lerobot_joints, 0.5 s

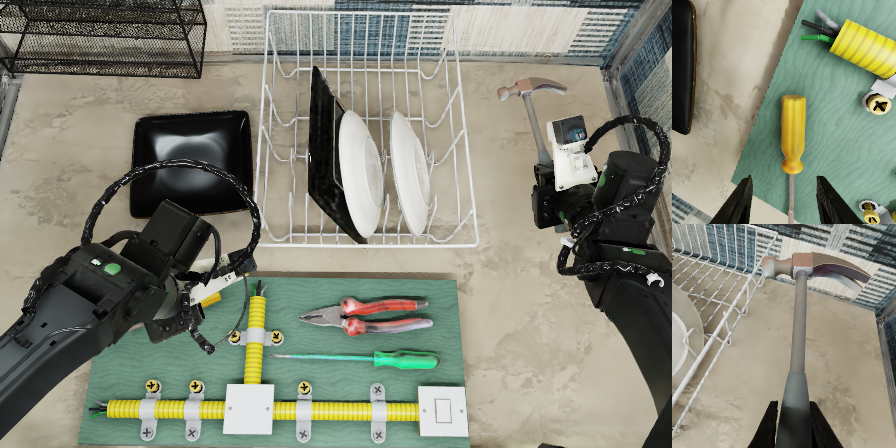R joints -9 82 48 2 -12 -19, 422 -340 164, 84 6 -54, 18 -97 17, 22. L joints -32 79 60 -57 -9 37, 254 183 125, 27 2 -96, -88 -39 -26, 44. Camera 14 -6 881, 42 -3 -91, -3 -100 2
{"right_j1.pos": -9.1, "right_j2.pos": 81.6, "right_j3.pos": 47.8, "right_j4.pos": 1.7, "right_j5.pos": -11.8, "right_j6.pos": -18.8, "right_grip.pos": 24, "left_j1.pos": -31.6, "left_j2.pos": 78.9, "left_j3.pos": 59.9, "left_j4.pos": -57.0, "left_j5.pos": -9.4, "left_j6.pos": 36.6, "left_grip.pos": 47}

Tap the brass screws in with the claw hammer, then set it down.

{"right_j1.pos": -17.4, "right_j2.pos": 103.6, "right_j3.pos": 52.5, "right_j4.pos": 5.5, "right_j5.pos": -14.2, "right_j6.pos": -14.0, "right_grip.pos": 0, "left_j1.pos": -31.9, "left_j2.pos": 79.6, "left_j3.pos": 60.9, "left_j4.pos": -59.4, "left_j5.pos": -9.9, "left_j6.pos": 36.9, "left_grip.pos": 48}
